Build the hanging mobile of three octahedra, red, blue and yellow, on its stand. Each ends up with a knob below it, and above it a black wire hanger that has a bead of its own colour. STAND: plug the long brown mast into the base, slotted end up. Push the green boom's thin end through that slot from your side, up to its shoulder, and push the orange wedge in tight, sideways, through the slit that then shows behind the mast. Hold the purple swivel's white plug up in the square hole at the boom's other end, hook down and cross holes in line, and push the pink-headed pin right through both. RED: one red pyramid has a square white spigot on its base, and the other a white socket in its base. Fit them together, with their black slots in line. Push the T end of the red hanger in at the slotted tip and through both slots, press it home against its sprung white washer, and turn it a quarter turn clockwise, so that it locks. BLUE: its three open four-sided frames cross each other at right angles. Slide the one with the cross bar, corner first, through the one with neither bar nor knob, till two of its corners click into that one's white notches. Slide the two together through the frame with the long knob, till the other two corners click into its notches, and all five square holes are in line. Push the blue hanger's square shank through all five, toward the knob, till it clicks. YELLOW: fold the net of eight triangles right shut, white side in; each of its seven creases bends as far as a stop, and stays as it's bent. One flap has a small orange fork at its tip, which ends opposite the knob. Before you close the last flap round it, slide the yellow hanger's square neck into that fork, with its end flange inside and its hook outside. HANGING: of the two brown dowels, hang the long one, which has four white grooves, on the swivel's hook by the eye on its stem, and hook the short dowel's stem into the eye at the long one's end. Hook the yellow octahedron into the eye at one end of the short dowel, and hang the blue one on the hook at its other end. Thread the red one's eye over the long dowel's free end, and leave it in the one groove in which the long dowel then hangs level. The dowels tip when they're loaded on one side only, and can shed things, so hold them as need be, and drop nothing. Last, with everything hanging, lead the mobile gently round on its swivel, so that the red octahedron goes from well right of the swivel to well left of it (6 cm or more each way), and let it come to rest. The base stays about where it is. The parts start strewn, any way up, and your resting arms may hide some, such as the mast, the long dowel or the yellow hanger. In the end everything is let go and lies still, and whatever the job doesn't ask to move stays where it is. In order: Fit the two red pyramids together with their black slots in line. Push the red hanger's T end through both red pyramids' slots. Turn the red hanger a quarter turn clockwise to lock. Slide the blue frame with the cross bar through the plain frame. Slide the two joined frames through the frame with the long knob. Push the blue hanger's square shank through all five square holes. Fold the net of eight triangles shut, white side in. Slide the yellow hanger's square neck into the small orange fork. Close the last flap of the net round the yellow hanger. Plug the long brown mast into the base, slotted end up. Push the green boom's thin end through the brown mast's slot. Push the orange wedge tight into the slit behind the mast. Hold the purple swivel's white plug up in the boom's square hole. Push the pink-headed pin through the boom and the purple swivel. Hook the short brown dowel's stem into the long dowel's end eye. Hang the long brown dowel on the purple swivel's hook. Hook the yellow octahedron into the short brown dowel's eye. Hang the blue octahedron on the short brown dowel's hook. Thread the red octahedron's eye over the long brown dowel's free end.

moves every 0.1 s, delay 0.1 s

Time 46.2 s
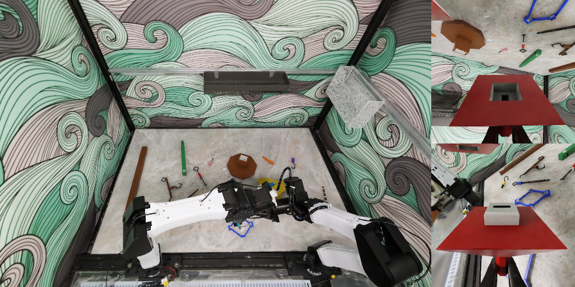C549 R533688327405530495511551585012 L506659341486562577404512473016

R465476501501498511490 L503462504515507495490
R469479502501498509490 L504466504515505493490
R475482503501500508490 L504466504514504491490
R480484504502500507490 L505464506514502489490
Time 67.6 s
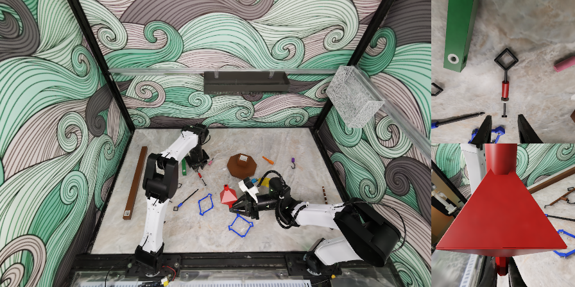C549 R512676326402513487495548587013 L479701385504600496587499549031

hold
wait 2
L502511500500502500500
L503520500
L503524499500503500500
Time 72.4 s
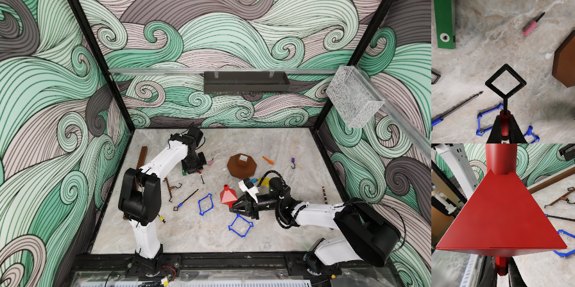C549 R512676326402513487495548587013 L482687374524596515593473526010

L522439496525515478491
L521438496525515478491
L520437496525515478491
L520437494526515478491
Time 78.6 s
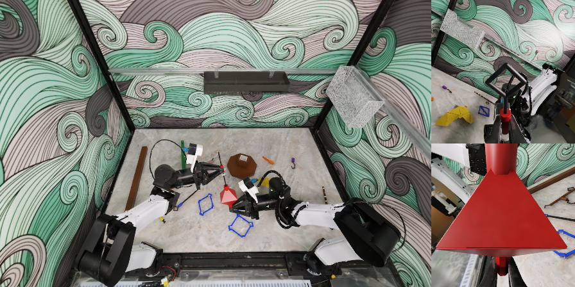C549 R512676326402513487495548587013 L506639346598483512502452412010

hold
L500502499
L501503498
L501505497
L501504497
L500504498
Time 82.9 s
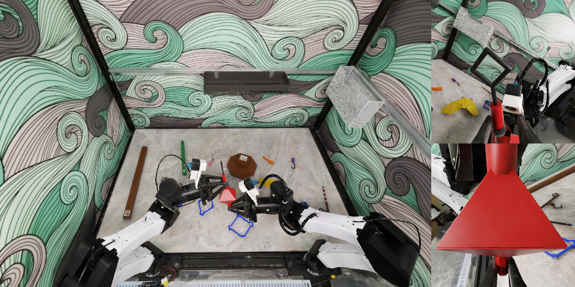C549 R510673325402519503511543590012 L509647338596489527518451415030

R506516504501520487490 L498505513492480512500
R506514505502520487490 L496502512493479512500
R506513505502520487490 L495501511494479511500
R506510507502520488490 L494500510494479511500
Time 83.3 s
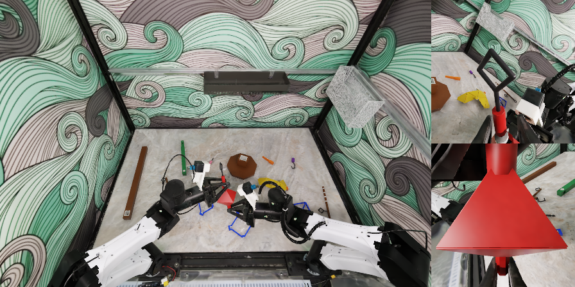C549 R510675325406529519530539587012 L510649339590502543538448423030

R506505509503521489490 L493499510494479510500
R505499510504521491490 L493497510495479510500
R505496510505521492490 L492495509496479510500
R505495511505522492490 L492494508496479509500
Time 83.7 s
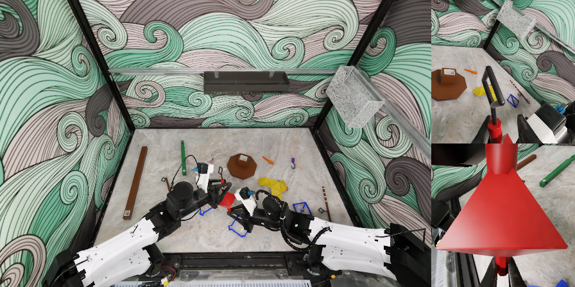C549 R511678324415540534547531582012 L510651340581515557556450434030

R506495511505522492490 L491494508496478509500
R506496511503517495490 L491495508496483505500
R506497511502513497490 L491495508497488503500
R506498510501509499490 L492496506498493500500
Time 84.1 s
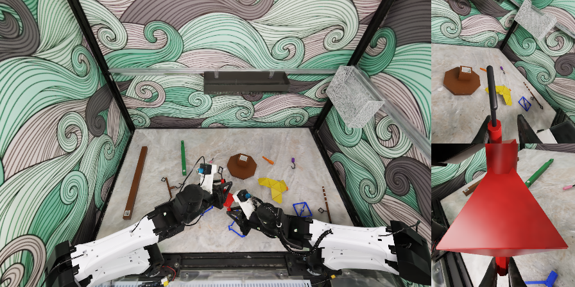C549 R511678324424544548561524576012 L510651340569523568570454445030

R503496506501505500490 L495492504499496499500
R500494503501503501490 L497490502499498498500
R499493502 L498489502
R498493501 L499490501
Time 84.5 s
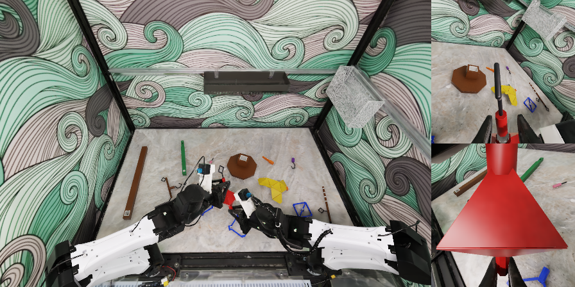C549 R513679326427545552565522572012 L508652341566525571573455448030

R499495501 L500493500
R500498500 L500498500
hold
hold
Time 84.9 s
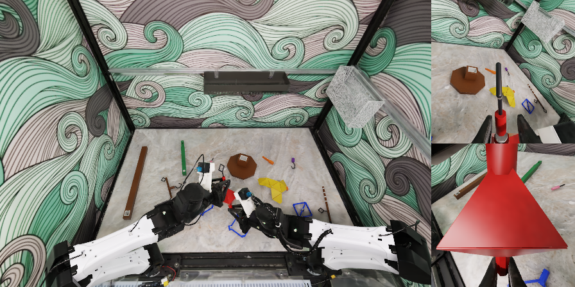C549 R512677327428544553566523572012 L508650341566525571572453449030

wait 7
L498499502500499500500
L497500505498497500500
L497500505498497500500
L498502503
L499505502
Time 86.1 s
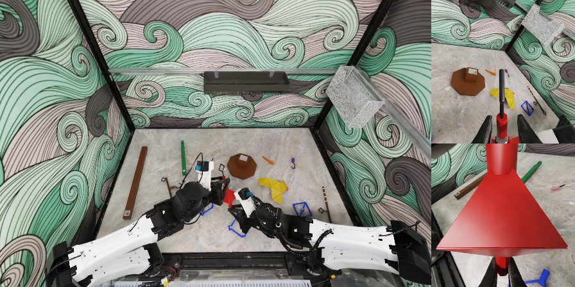C549 R512677326427544553566523572012 L508649342565524572572452450030

L499507502
L499506502
L499506502
L499505502
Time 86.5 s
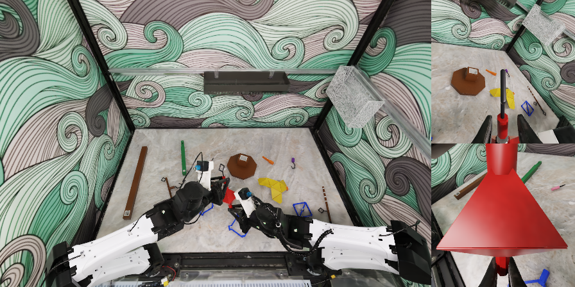C549 R512677327427544553566523572012 L508649342565525572573452451030

L499504501
L500503501
L500501500
hold
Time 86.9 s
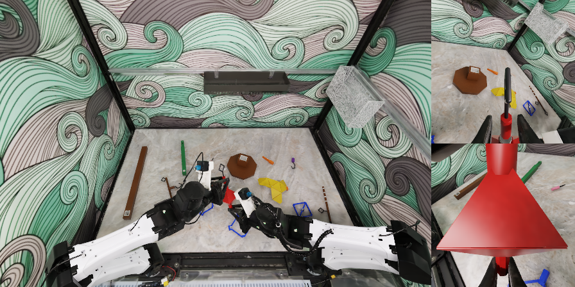C549 R512677327427544553566523572012 L508650343564526572574452452030

hold
hold
L500500499500501500469
L500500500500501500469
L500500500500501500487
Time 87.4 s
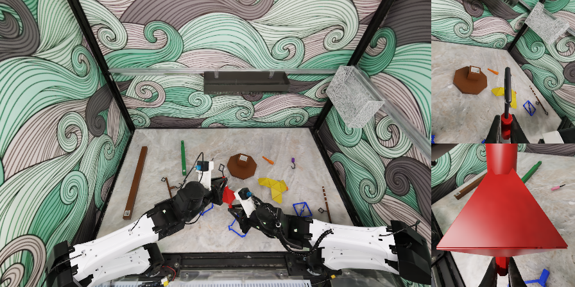C549 R512677326427544553566523572012 L508650343564526572574452452011

L500500500500500500491
L500501500500500501491
L500500500500500501491
hold
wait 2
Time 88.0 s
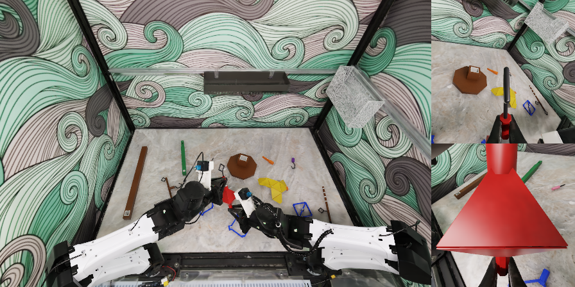C549 R512677326427544553566523572013 L508650343564526572573452452010

hold
L500501497502501499491
L501503495503501498491
L501504494504502497491
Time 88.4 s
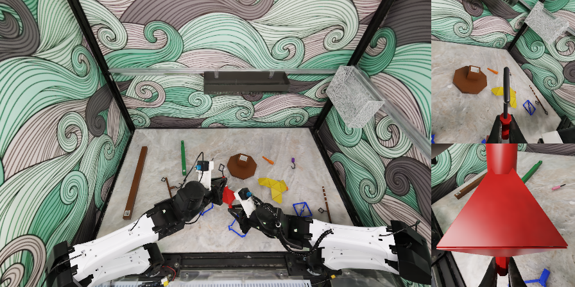C549 R512677326427544552566523572013 L508650343564526572573452452010

L501506494505501497491
L501505494504501497491
L501505495503501499491
L501504496
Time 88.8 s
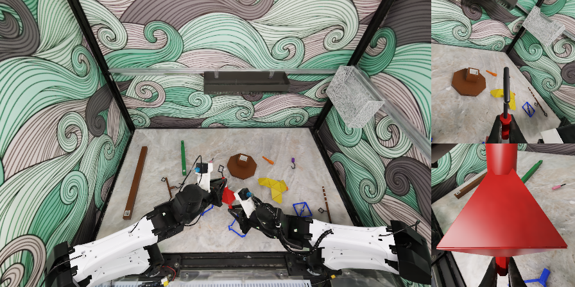C549 R512677326427545552566523572013 L507650342565522573572452450010

L501505496
L501505496
L502505496
L502504497
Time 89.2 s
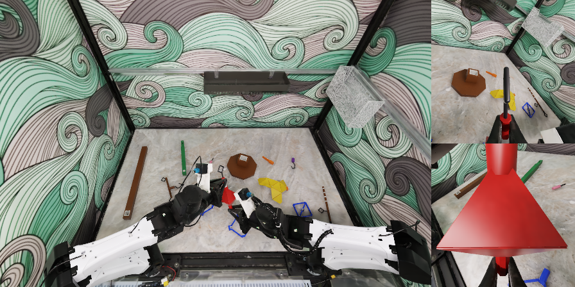C549 R512677326427545552566523572013 L507650342565521573572452450010

L502504497
L501504498
L501504498
L501503499
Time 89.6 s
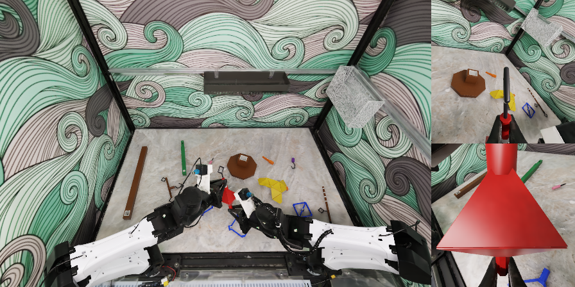C549 R512678326427545552566523572013 L507651342565520573572453449010

L501502499
L500502499
L500502499
L500502499
L500502499
L500502500
L500502500
L500502500
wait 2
L501504499
L501505498498500501491
L501505498
L501504499
L501504499
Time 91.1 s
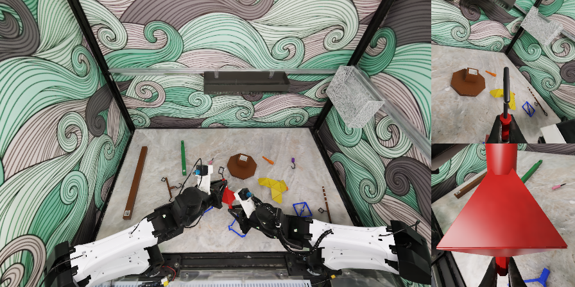C549 R512678326427545552566523572013 L508651341565521573572453449010

L501504499
L500504500
L501503500
L501503499
L501503500
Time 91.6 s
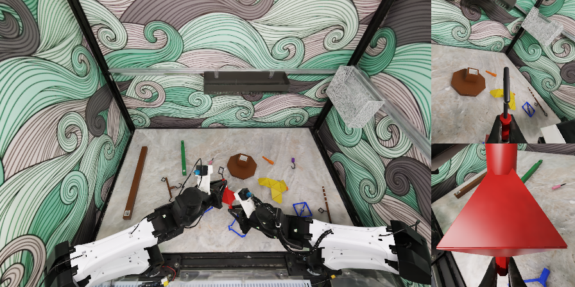C549 R512678326427545552566523572013 L508651341565521573572452449010

L501503500
L501502500
R499498501
R499498501
R499498501
R499498500499494504490 L500500499502506497491
R499497501498488507490 L500499499503513493491
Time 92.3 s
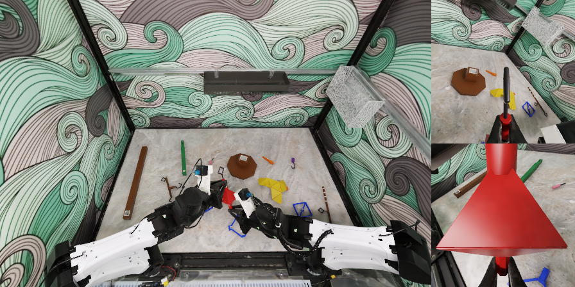C549 R512678326427545552566523572013 L508652341565521573572452450010

R498497499497481511490 L502500498505519490491
R497493498497477514490 L503495496508523488491
R497492496497476515490 L503493493510525487491
R496491496497475515490 L503492492511526487491
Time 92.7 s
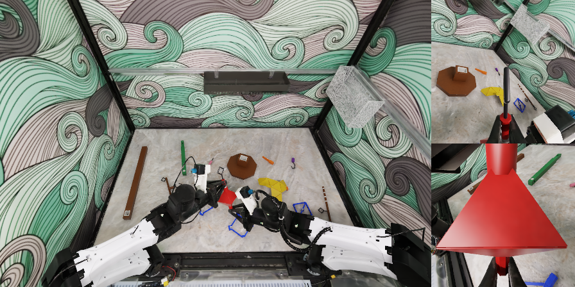C549 R513679326417541537551532580013 L508653342577514562558446439010

R496492496497475515490 L503493492511526487491
R497492495496474515490 L502492492512526487491
R498491493496473516490 L502490489512527485491
R498489491497472517490 L502487486513528484491
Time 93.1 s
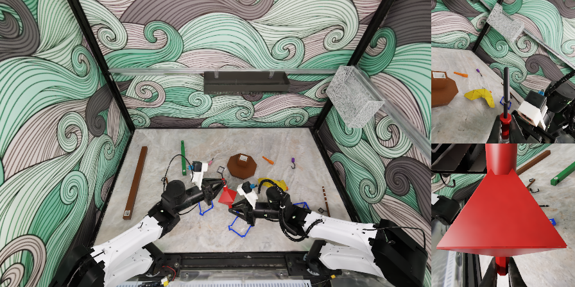C549 R512680327407533516530544585013 L508654343590501544537443426010

R498486489499473517490 L501486483513526485491
R498483487500474517490 L501482480514525485491
R498481486502480514490 L499480479513519489491
R498482487503485510490 L499481480512514492491
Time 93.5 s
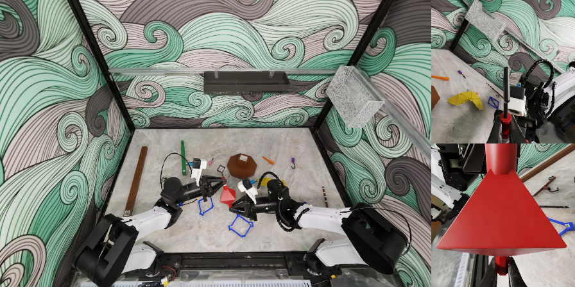C549 R512681328403522497509552585013 L509656345596489527516443420010

R498483489504489507490 L498482481510509495491
R499488492503492505490 L499488486507506497491
R499492494501494503490 L499493490505504498491
R499493495501495503490 L499494491505503498491
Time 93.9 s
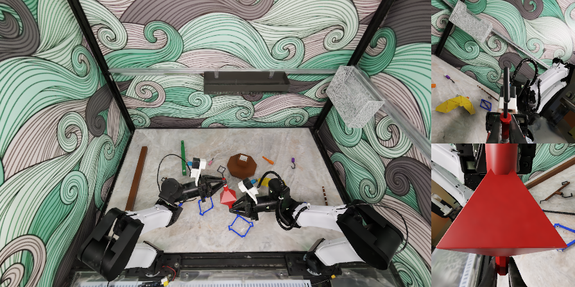C549 R512678326402516491500551586013 L509652342597483519507447416010

R499494497501496502490 L499496493504502499491
R499496499500497501490 L499499496
R499498500
R499498501
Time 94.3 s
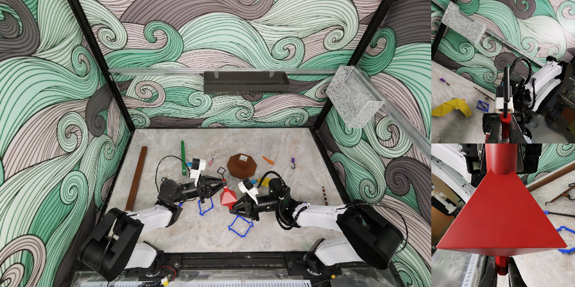C549 R512677325402514487496550586013 L509651340597481515504450413010

R499499502 L500502501
R499499502 L500502502
R499499502 L500503502
R499500503 L500503502
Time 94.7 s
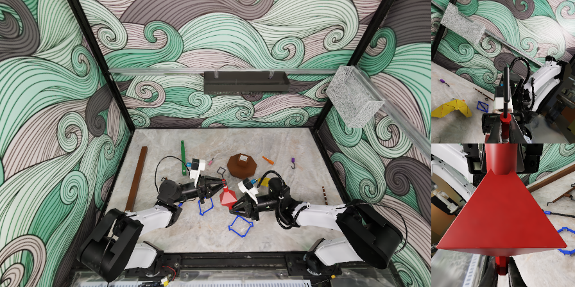C549 R512677324402514486494550586013 L508650339597481515504451413010

R499500503 L500503502
R499500502 L500503502
L500503501
L501503501
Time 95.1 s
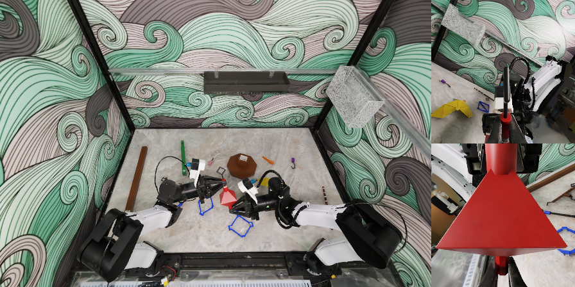C549 R512677325402514486495551586013 L508650340597481515504451413010

L500501501499500500516
L500499500500500500516
L500499500500500500513
R504510495497500498490 L499490503504498497500
R519513496498502496490 L498488504504498497500
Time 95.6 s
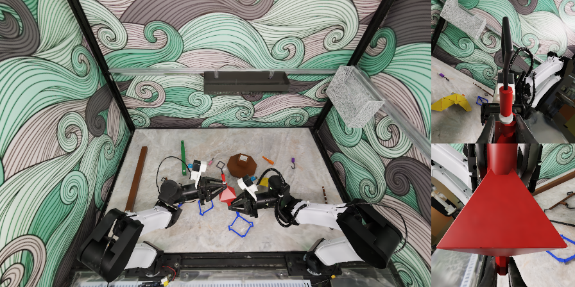C549 R511674327402512488495547588013 L509653339598484514504448414024

R533515499500505494490 L498489504504498497500
R537515500500505494490 L498487505504497496500
R540519498499505492490 L498486505505497496500
R541526496496505490490 L498485504505497496500
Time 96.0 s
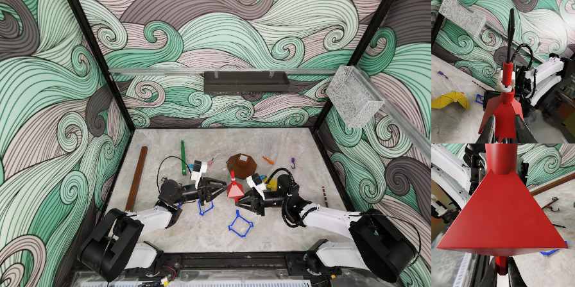C549 R518672330401513497502540592013 L509654338598485513503448415024

R546529497495506489490 L498486504505497496500
R534528492493503491490 L498488504504497496500
R533529490492502491490 L499490503503498497500
R536530490492502491490 L499493502
